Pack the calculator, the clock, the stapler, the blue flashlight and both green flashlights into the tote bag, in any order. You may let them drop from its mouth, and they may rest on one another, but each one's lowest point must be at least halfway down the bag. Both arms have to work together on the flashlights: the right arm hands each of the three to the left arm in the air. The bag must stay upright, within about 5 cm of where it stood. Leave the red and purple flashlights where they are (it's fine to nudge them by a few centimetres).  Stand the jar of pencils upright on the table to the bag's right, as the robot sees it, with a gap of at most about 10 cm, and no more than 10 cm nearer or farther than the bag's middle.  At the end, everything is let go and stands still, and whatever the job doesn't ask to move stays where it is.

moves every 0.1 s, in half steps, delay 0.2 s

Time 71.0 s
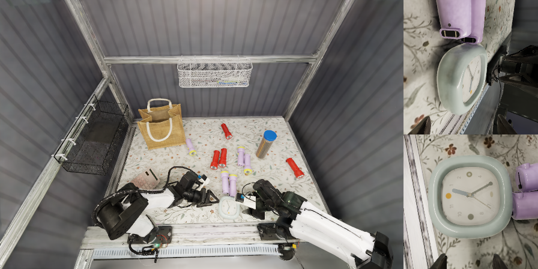C551 R548708308449585511521500598039 L514709314586549487549413494060

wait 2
R499522502500494500500 L508510498
R499546504500486500500 L516522497501500502500
R497564503500486500500 L522530496
R491562505502488501500 L523530502503498503500
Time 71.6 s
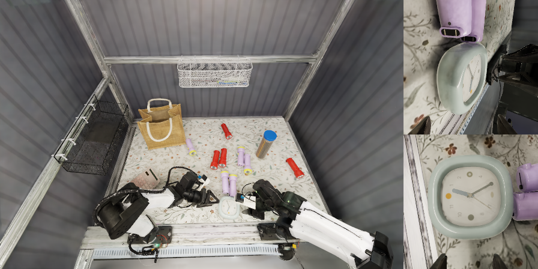C551 R549711308449586510520501598039 L515710313586550486549413494060

R479542508506492507500 L523520508506496500500
R475526514509494510500 L522514510506494500500
R475508514509496510500 L522510512508494498500
R480498510509498508500 L522510512506494498500
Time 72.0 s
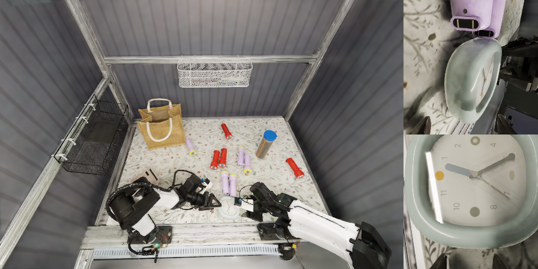C551 R549722307451587506517503599039 L518716311584551484551414495060

R486492508506498507500 L527508513506494498500
R493496504 L528510511504494501500
L529510508502494501500
L529510508501494502500
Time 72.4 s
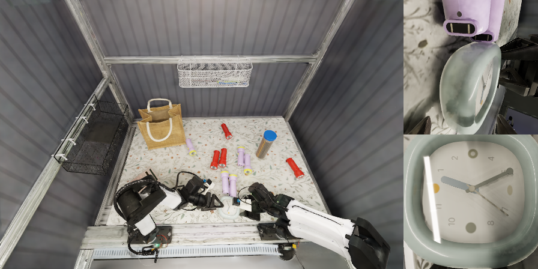C551 R547722308448585508515500599039 L521716311586549484548413493060

L529508508501492502500
L531508508498492501500
R498496501 L535506505499494498500
R496496501 L535506506498494494500
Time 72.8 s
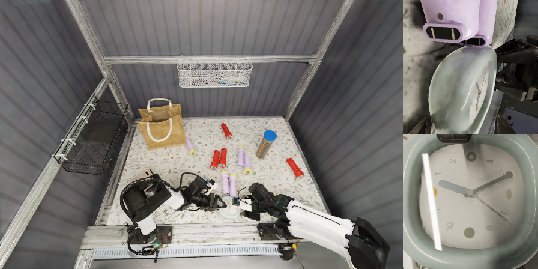C551 R547722308449586508516500599039 L525716310587547485546412493060

R496496501 L533506505498494494500
R494496502 L533504505498494492500
R494494502 L523504506499494496500
R494496502 L515506508498494501500
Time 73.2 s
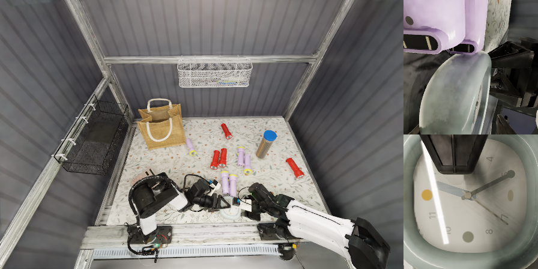C551 R547722308449586508516500599039 L530716310589542485541409493059

R496496501 L510498507498494494481
R496496501 L509490508499494488481
R498496501 L510486507500496485460
L511480509502496487460
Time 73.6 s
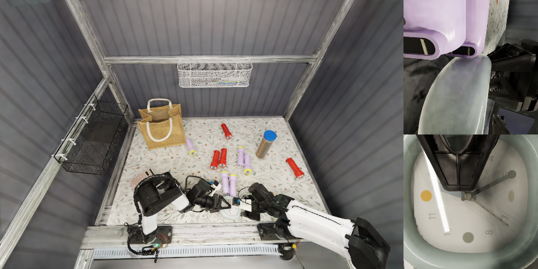C551 R547722308449586508516500599039 L530717310590540485540409496044

L511484509502498491460
R497498503 L509486510502498493460
R497498503 L509488510503498495461
R497496503 L509488510505498494461
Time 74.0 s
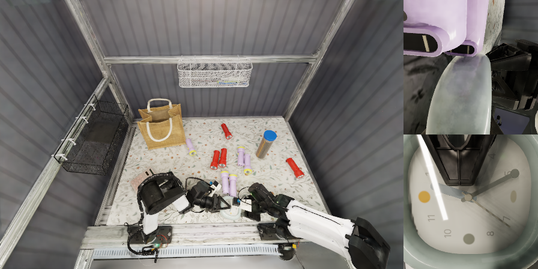C551 R547722308449586508516501599039 L530717309591537485537407497041

R501472504 L501472510505498494490
R507450502 L493456512505498494490
R516418499 L484432511
R524396497 L472418512
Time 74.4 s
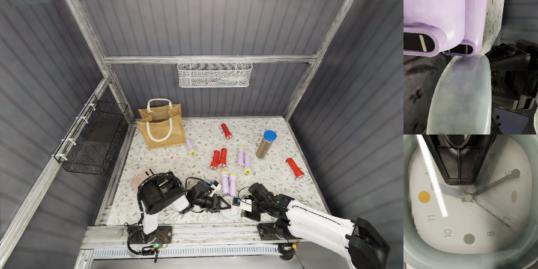C551 R548720308449586508516501599039 L531715309592536484536407497040

R528412488497496497500 L469432507
R533442478491496492500 L468460497498502507464
R535490471485496485500 L474494491495504510464
R533514472485498484500 L483506492496504509464
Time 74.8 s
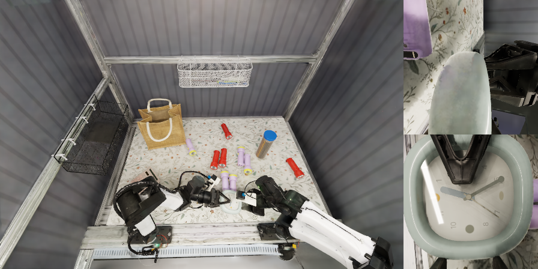C551 R547701311442580514516494599039 L528701312594532488531405495038

R527518478487500485500 L488504495500502506490
R522514483490500488500 L493498498
R519512488493500490500 L494492500
R518510489493500490500 L496490501
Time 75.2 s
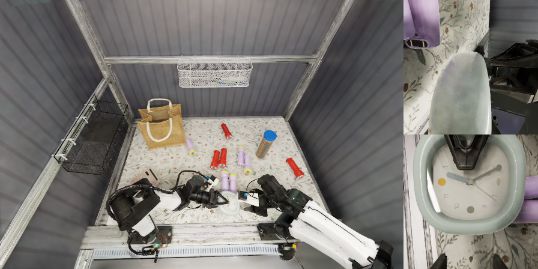C551 R549702309445583510515498599039 L527703311592536486536407498038

R516508491495500491500 L496488501
R511506495496502493500 L498492501
R508504498 L498496501
R505504503
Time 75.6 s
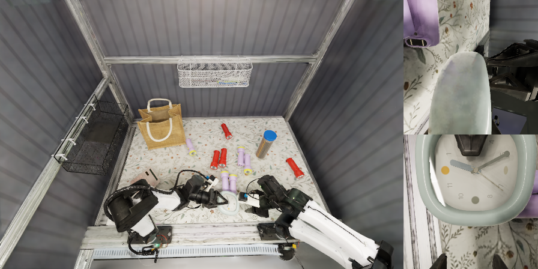C551 R551702307447585508514500599039 L526702311592536486535407496038

R503502503
R502500506
hold
hold
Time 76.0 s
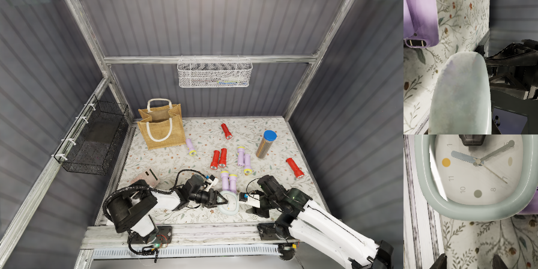C551 R551703307448585507515501599039 L526702311592536486536407496038

hold
hold
hold
R509494516503508503500 L496482516504498501490
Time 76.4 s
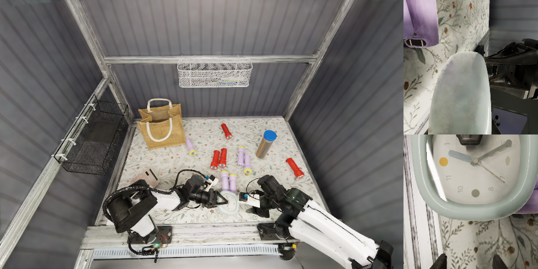C551 R551703307449585508515500599039 L526702311592536486536407496038

R520488532508516506500 L490464532509496502490
R530480546511522509513 L488444551516494504490
R532474545512522513513 L491432561518492505490
R529472542512520513507 L488436560519494509490
R526474538512516513509 L483448555517494514490
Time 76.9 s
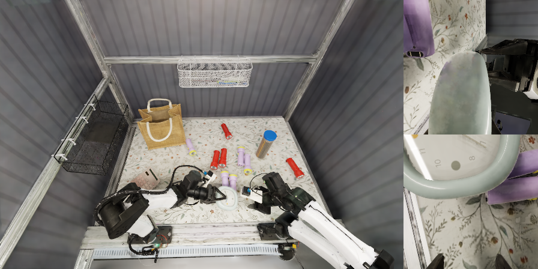C551 R557701315449584520531496595050 L524693318593536493535407491038

R523474537512516513509 L478456554515492516490
R522474540513516515506 L478454554515492516490
R509478524510508514500 L484470538512494513490
R508476527512508513509 L485466542514494513490
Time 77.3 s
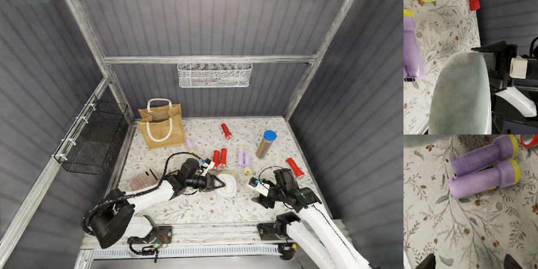C551 R563698323451581533547493588059 L521683328592539500539409483038

R510474535515512515508 L483462549514492513490
R517470545517520516500 L480444562518488513490
R508474535516514512500 L487452549517490510490
R506474536516512512507 L485456548515492510490
